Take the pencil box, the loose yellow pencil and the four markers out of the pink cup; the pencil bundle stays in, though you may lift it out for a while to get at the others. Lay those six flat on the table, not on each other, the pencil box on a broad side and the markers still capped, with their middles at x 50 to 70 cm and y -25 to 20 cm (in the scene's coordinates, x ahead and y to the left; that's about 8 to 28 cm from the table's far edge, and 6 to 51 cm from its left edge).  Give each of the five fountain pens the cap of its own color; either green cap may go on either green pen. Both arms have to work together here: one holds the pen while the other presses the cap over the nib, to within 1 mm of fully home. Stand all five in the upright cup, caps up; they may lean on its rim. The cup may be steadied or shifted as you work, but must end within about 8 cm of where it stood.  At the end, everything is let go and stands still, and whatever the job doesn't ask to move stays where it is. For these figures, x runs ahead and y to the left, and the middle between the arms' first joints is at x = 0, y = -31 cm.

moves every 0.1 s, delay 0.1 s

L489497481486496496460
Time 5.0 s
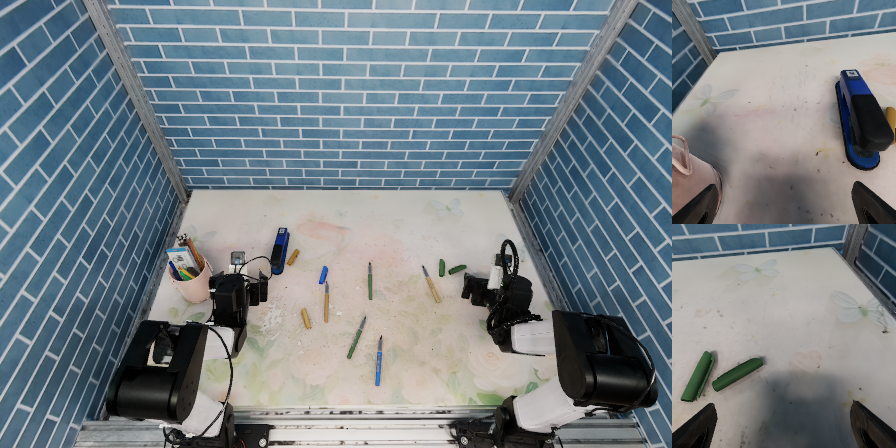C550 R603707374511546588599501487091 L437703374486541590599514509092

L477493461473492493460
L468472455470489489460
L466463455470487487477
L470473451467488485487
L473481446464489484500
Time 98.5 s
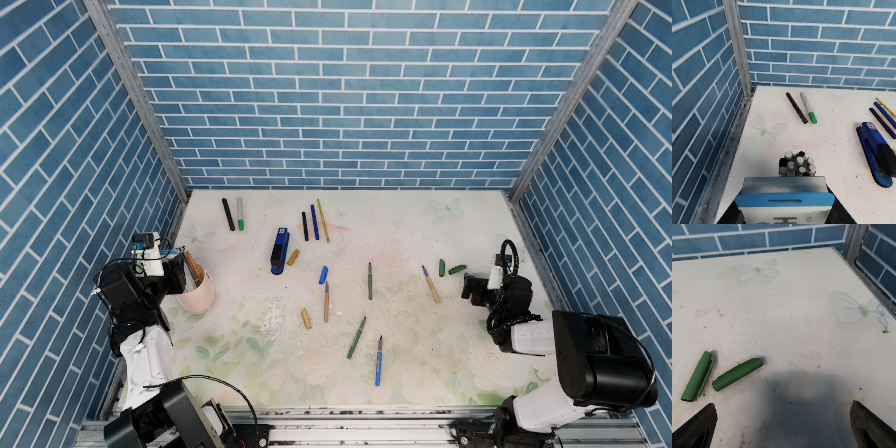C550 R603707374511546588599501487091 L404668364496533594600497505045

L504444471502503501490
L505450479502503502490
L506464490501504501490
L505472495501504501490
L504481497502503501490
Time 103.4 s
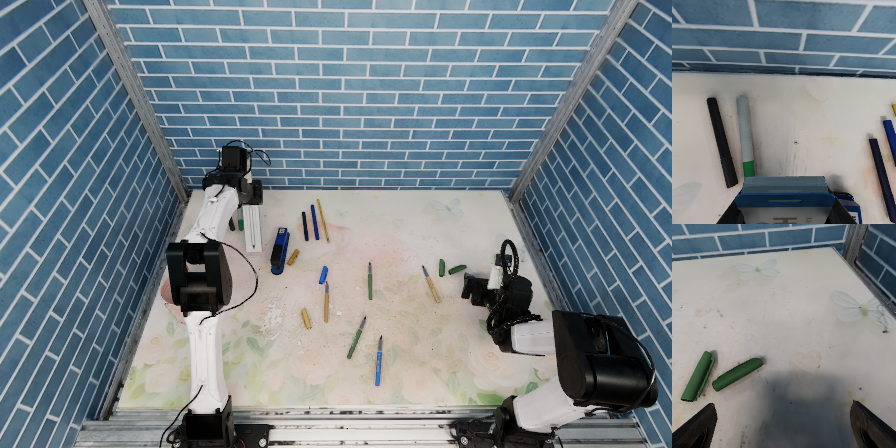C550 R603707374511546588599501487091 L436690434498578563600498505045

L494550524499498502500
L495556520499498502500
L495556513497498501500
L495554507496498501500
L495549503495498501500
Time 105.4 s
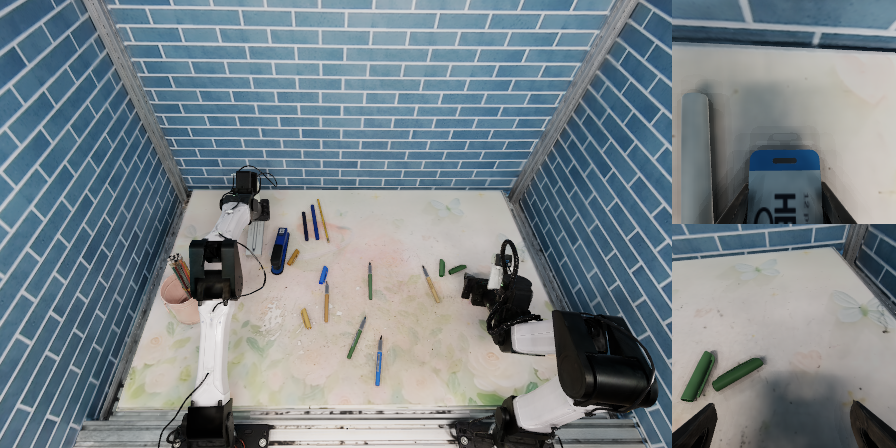C550 R603707374511546588599501487091 L435719443496579561600499507045

L499494502
L500495502
L501495502
L501496502
L501498501
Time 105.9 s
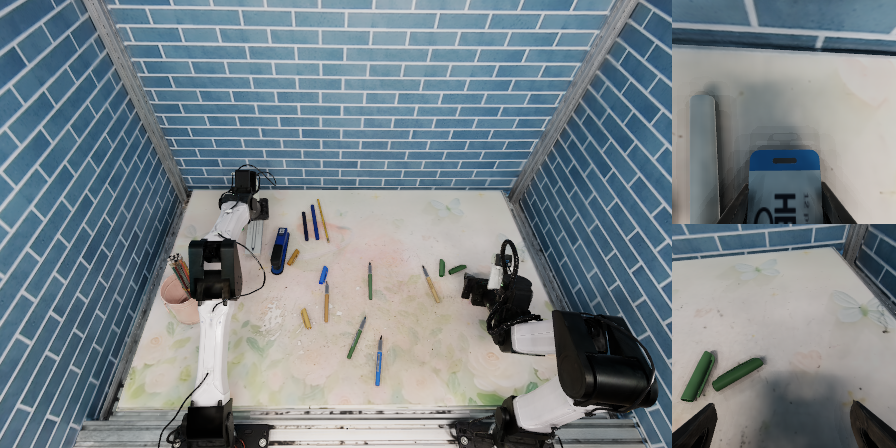C550 R603707374511546588599501487091 L435718443496579561600499507045

L501498501
L501498501
L501498500
L501498501
hold
L501498500
L501498501
L501498500
R485510478487502500460 L501498500501500500514
R469521456474504500460 L501498500501500500509
R455518445470503501460 L501481495499500500500
R455518440468505501471 L502465488496500500500
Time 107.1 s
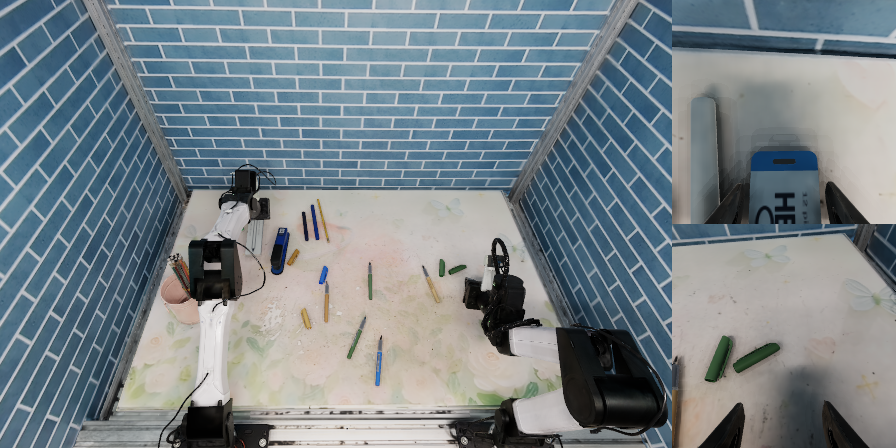C550 R595707370509553584599500490048 L435718443496579561600499507055

R461519440467507500481 L506448483496501500500
R462516441467508500495 L510431482497502500500
R464512442469510499500 L522437470494504501500
R465509442470511499500 L535452459489506501500
R466508443471511499500 L548474444482508502500
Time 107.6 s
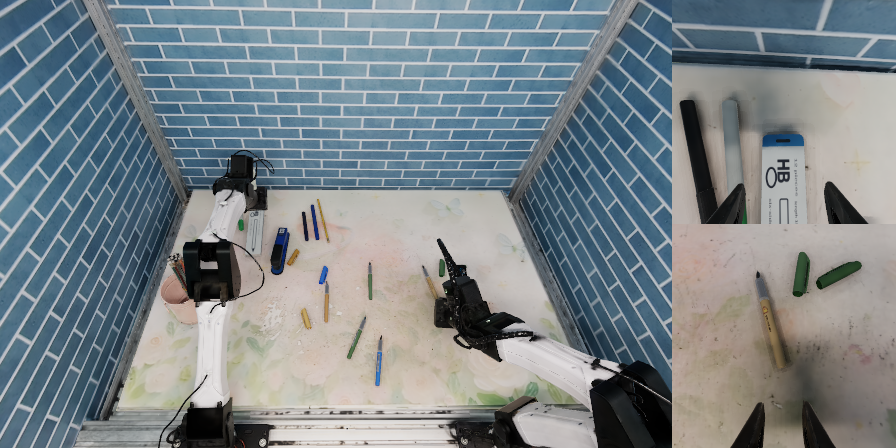C550 R570708352502578562600502494024 L436702439496581559600500506054

R466509443471511499500 L554491436478509502500
R465509442471510498500 L551502433476508502500
R462507442470510499500 L546504433476507502500
R460505443470509500500 L542503436478506503481
R459504443470509500500 L541504437480506503481
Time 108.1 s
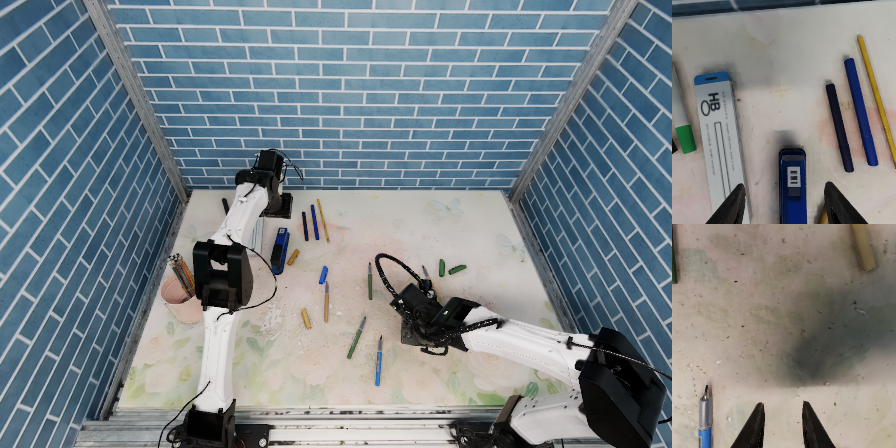C550 R548709334501594534600503491024 L459697420502591541600501493050

R460503445472508500500 L541509436480506503490
R461502448473507499500 L541513436480506502500
R473502459479506498500 L540516437481505502500
R484501468484505497500 L540519437480505502500
R499501478489504495500 L540518439481505502500
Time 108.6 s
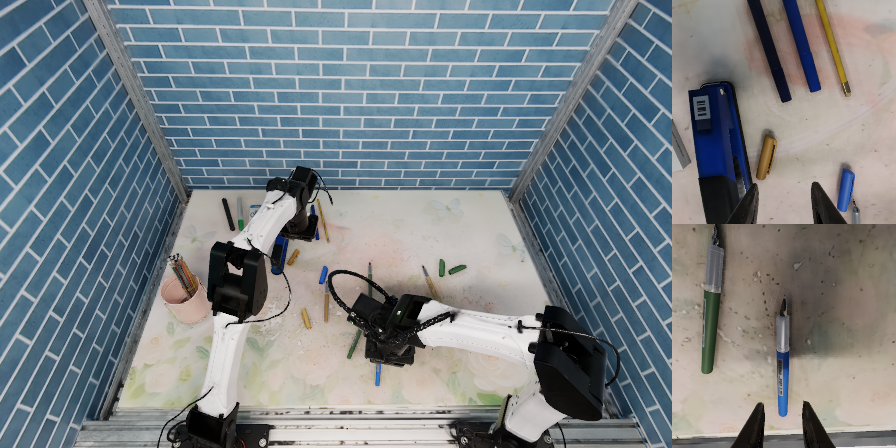C550 R527709319495600508599506486024 L477703399502598520598502483036

R506501485492503495500 L539516441482505501500
R508501490495502494500 L529513451485503501500
R509501492496502494500 L518509461488501502500
R509501493497501494500 L506502474491500502500
R508501494497501495500 L498500482493499502500
